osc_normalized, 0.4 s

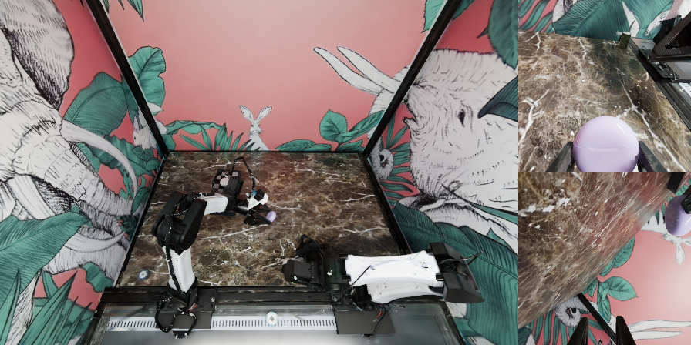R 168 -117 142, 85 1 -52, 40 62 67, 21. L 276 15 113, -23 -93 -28, -97 18 18, 49. Camera -121 62 880, 63 -1 -77, -1 -100 1

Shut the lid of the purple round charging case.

[0.000, -0.002, 0.000, -0.001, 0.003, -0.006, 0.55, 0.176, 0.237, -0.014, 0.260, -0.054, 0.088, 0.84]
